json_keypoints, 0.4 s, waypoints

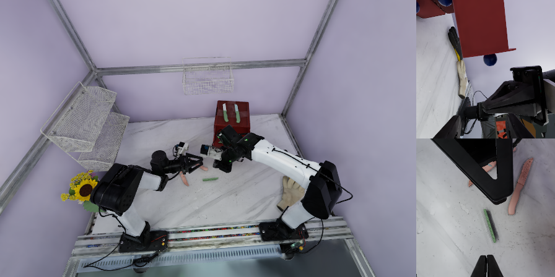R 254 -26 180, 13 49 -86, 96 -28 -1, 0. L 283 43 175, 13 -99 -2, -13 -3 99, 43. Camera -126 19 847, 63 -3 -78, -7 -100 -2
{"right": {"points": [237.5, -85.2, 282.9, 244.1, -23.6, 179.7, 263.3, -29.1, 179.6]}, "left": {"points": [268.2, 162.2, 177.0, 279.3, 42.2, 206.2, 287.6, 44.3, 143.9]}}

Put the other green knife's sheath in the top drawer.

{"right": {"points": [237.4, -85.2, 283.0, 243.8, -23.3, 179.8, 263.0, -28.8, 179.7]}, "left": {"points": [277.0, 186.4, 164.5, 314.6, 68.8, 184.1, 335.9, 85.7, 119.8]}}
